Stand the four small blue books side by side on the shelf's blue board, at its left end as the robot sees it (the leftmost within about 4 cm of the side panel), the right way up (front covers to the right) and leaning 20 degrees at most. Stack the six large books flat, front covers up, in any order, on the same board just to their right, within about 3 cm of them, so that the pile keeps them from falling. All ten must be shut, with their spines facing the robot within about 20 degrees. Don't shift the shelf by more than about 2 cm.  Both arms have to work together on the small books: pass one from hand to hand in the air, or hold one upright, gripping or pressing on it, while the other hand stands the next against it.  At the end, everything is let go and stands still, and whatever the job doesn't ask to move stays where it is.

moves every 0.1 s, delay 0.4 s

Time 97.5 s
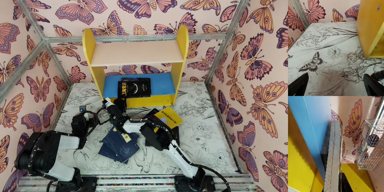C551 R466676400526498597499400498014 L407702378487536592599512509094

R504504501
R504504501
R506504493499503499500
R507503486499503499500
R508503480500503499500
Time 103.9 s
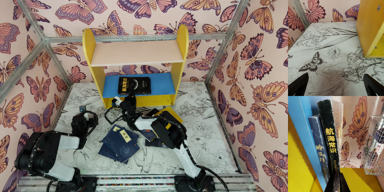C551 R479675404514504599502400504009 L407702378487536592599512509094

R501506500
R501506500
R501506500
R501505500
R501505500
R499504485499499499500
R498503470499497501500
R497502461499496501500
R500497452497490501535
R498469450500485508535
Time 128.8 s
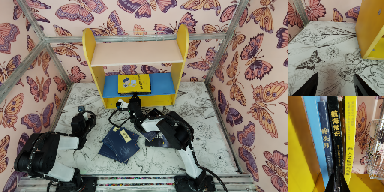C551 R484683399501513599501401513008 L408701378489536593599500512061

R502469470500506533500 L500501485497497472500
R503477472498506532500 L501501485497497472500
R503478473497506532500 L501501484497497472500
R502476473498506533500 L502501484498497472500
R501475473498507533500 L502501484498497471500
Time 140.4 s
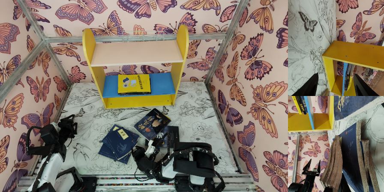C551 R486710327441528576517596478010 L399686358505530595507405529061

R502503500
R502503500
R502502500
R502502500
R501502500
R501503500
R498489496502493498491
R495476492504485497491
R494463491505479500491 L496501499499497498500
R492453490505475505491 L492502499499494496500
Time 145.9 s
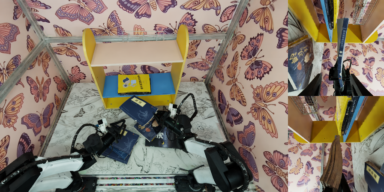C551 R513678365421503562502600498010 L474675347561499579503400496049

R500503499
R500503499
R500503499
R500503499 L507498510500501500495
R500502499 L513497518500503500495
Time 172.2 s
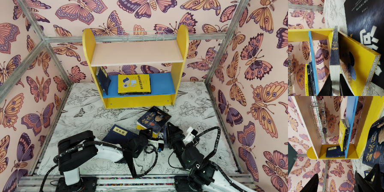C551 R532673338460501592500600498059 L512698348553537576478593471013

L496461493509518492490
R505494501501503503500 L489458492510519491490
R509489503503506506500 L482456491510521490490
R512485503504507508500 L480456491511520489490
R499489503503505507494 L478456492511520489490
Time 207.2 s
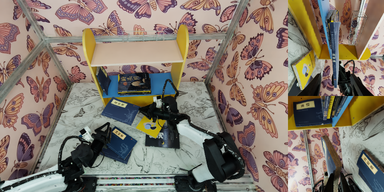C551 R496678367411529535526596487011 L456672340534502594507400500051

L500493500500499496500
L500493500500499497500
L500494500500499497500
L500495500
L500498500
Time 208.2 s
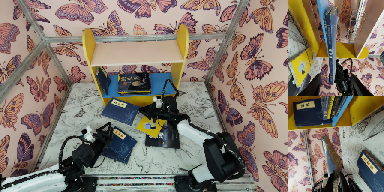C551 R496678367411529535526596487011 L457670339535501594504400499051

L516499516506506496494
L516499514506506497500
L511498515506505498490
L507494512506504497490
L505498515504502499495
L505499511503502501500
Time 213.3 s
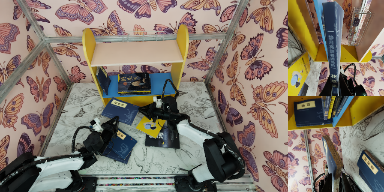C551 R496677367410528534525596488034 L463675354535500594505400498010

R510500491499498499500 L500492500503500498491
R521499483498496499500 L500492500503500498491
R530497483498500499526 L500496500502500501491
R534496488498505500526 L499500500502499505491
R533499492497509500514 L499503500501499508491
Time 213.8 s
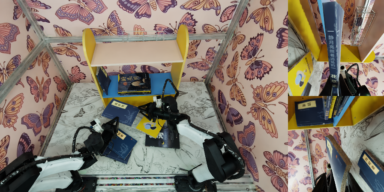C551 R496677367410528534525596488034 L463675354535500594505400498010

R534502495496511500500 L499505500501499510491
R536506490497517501500 L495502504502497515491
R538508484498521502500 L491499507502495520491
R528509487498517502500 L492498506502495517491
R528506491500520503500 L491490508503495518491
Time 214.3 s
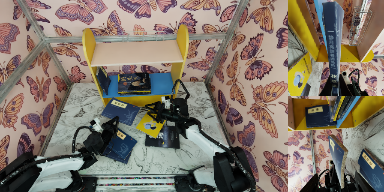C551 R508672363412524541521597489060 L463674354535499594508400496010

R530508493500523503500 L491485509504495520491
R531512491500524503500 L491484510504494519491
R529506494501522503500 L492485508504495518491
R524507496500520502500 L493490507503495517491
R523512497498519501500 L492490507502495516491
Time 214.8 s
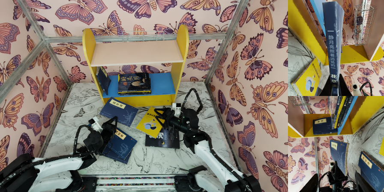C551 R520673354422520559515598487060 L460675355531504595528404494010

R523514495497518501500 L493487507503495515491
R524514495497518501500 L493485507503495514491
R524515494498518500500 L492485507503495514491
R524515494498518500500 L491486507503495514491
R513512484499511501500 L490484507504495516491
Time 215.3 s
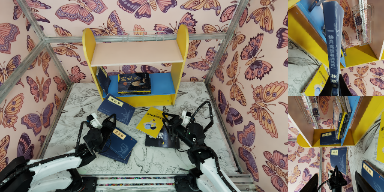C551 R528671350436511576508599492060 L458673358527506596545411492010

R503507475501504503500 L489483508504494519491
R498508478500500502500 L491483507504495516491
R502513491497502500500 L490482508504494518491
R505518503494504497500 L488482509504493521491
R504518505494504497500 L486481510505492524491
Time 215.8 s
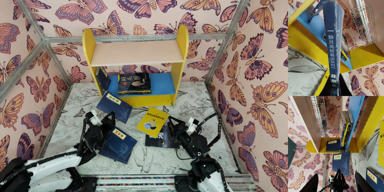C551 R532668342444499583501600501060 L455670360522507597560421492010

R503515504495503497500 L486480511505492526491
R503513504495503498500 L486482511504492527491
R503511504496503498500 L487484511504492527491
R502510503497503498500 L487485511503492527491
R501507502497502498500 L488486511503492528491
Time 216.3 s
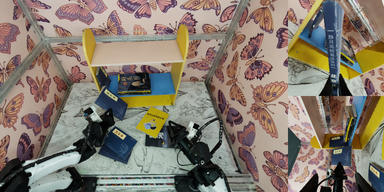C551 R532669339443498582499600502060 L452666363515505599577437491010

R500505501 L488483511504492527491
R499502501 L488482510504493526491
L491483508504494519491
R499497499 L492482507504495517491
R499496499 L493481507504495515490
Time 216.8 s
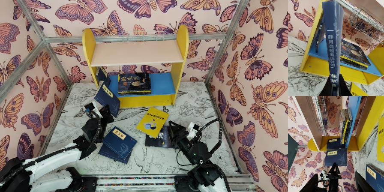C551 R533672339446502584501600498060 L448662367507504600593464495010

R499496499 L493481508505495515490
R499495499 L494481506504496511491
R500495499 L494483507504496508490
R500496499 L494482507504496506491
R500496499 L494483508504495504490
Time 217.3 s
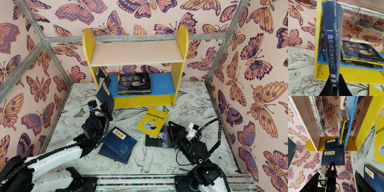C551 R533673339446503584502600497060 L445660369502502600599487499010

R500496499 L496484506504496503491
R500496499 L497485504503497501490
R500496499 L498485503503498500490
R500496499 L498486502503498499490
R500496500 L499486502503498499490
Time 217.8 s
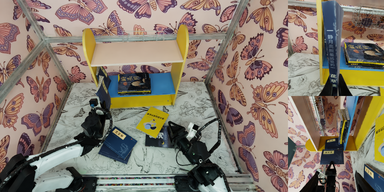C551 R533673339446503584502600497060 L443659371498500600600496502010

R500496500 L499486502502498499490
R500497500 L499489502
L499494501
hold
L500503499
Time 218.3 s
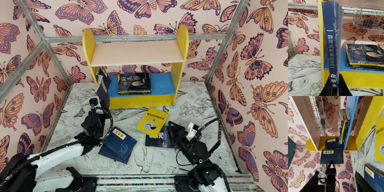C551 R533672339445503584501600498060 L443657371497498600600496503010

L500503499
L500503500
L501502500
hold
hold
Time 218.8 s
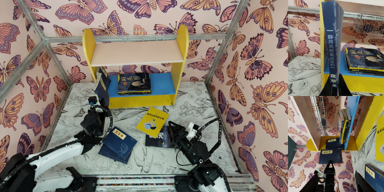C551 R533672339445502584501600498060 L442655372495497600600495504010

hold
hold
hold
L503498514502503500490
L507498529502505499490
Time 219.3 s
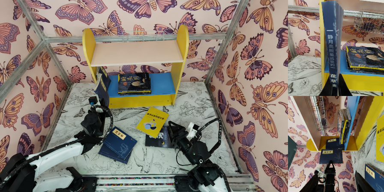C551 R533672339445503584501600498060 L442656372495498600600496504010

L507498527502505499490
L507498530503505499490
L505496532504504498490
L502495542504503498490
L501496544504502499490
L502496543504503499490
L503495543504503499490
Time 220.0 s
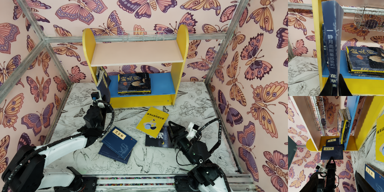C551 R533672339445503584501600498060 L442657382497500600600497503010

L501495543505502498490
L499496543505501498490
L497500529505501498490
L497503516504502498490
L496506505504502499490
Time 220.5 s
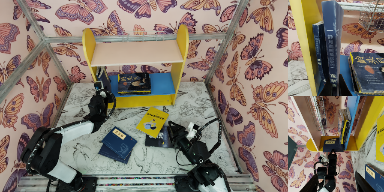C551 R533672339445502584501600498060 L441659401495500600600497505010

L496509502503501499490
L497509501
L499510500
L500509499501502500514
L500509499501502500508
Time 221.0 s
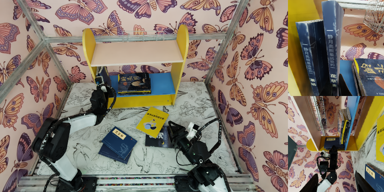C551 R533672339445502584501600498060 L439660408494498600600496505010

L500510499500501500506
L499515499
L500517499497501501500
L500515500497501501500
L500510500
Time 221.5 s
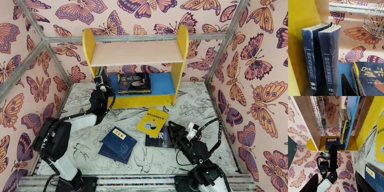C551 R533672339445502584501600498060 L439658409495494600600495505018

L498504491499499500500
L497501481
L497499483
L498487480503497499500
L498479480505497498500
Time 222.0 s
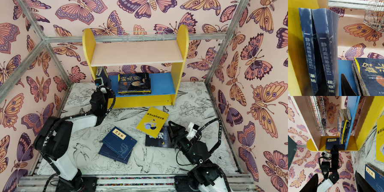C551 R533672339445502584501600498060 L439663408496497600600496504018

L499481478504497498500
L500481484504498498500
L502482486504499498500
L502485487503499498500
L504486485503500499500
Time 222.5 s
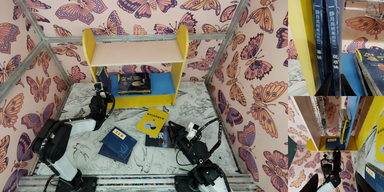C551 R533672339445502584501600498060 L438667402495500600600497505018

L504484485503500498500
L504484485503500498500
L503485486503500498500
L503487489503500499500
L502488492503500499500
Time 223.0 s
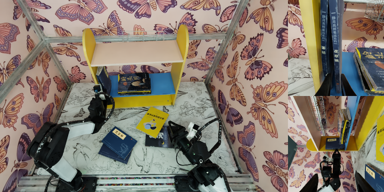C551 R533672339445502584501600498060 L438667398495500600600497505018

L502487494503499499500
L502486494503499498500
L502486495503499498500
L502486495503499498500
L501488496503500499500
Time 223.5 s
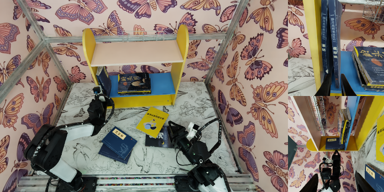C551 R533672339445502584501600498060 L438666396495500600600497505018

L500492497
L500497499
hold
hold
hold
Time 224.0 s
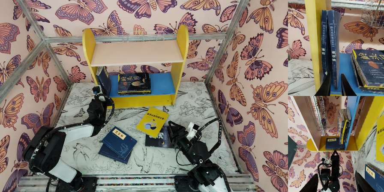C551 R533672339445502584501600498060 L439663395495497600600496505018

L505502486500501506532
L509503471500503512532
L509502467500503514517
L512502473501504516500
L515506481501505519500
L519514484499507522500
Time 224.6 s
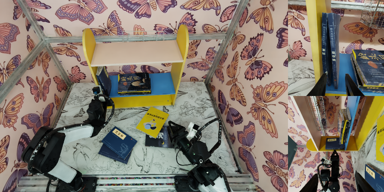C551 R533672339445502584501600498060 L440664391497498600600500503049

L521517485499508524500
L521514486500509523500
L523512486500510523500
L524513486500510523500
L524514486500510523500
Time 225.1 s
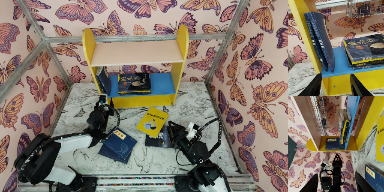C551 R533672339445502584501600498060 L447667381506499600597523495049

L524514486500510523500
L523515486500510524500
L524516486499510524500
L523518486498510524500
L523521486497510524500
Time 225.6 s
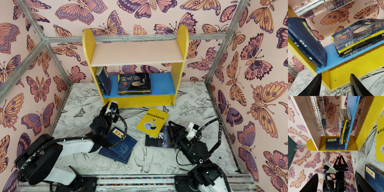C551 R533672339445502584501600498060 L456672375517503598585549483049

L522524486497510525500
L522525485496510526500
L522526485496510526500
L522527485496510526500
L521525486496510526500
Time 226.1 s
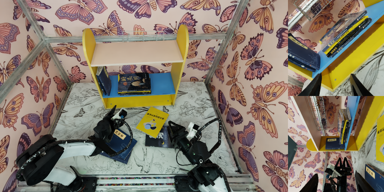C551 R533672339445502584501600498060 L465676370527509596566570475049

L521525486496509526500
L522524487496509526500
L523521488497509525500
L522519490497508524500
L522522490497507525500
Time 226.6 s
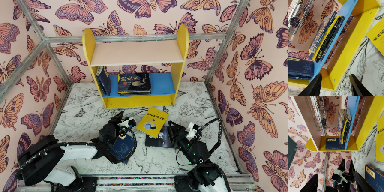C551 R533672339445502584501600498060 L474683363536521591538586465049

L521526490497507525500
L522530490497507525500
L521531490498506524500
L521533491498505520500
L518532492498503515500
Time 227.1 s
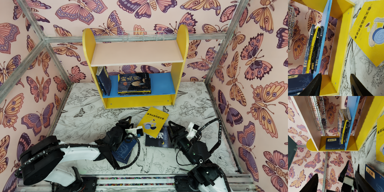C551 R533672339445502584501600498060 L484688356542532585509592462049

L515529495497502512500
L512524497498500509500
L510518499498500506500
L508517499498500504500
L506516500498499503500
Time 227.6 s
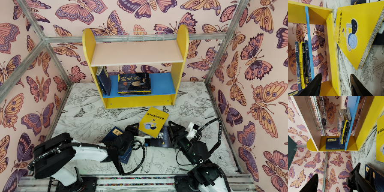C551 R533672339445502584501600498060 L492699351541542581484590460049

L506514500499499503500
L507512500
L508510501499499501500
L508509501
L507507502
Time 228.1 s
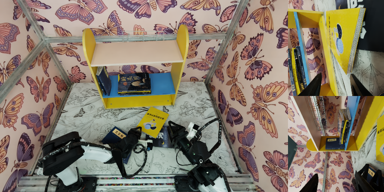C551 R533672339445502584501600498060 L494704349540546579478589459049

L505505503
L504504504
L504503504
L504503504
L504504504
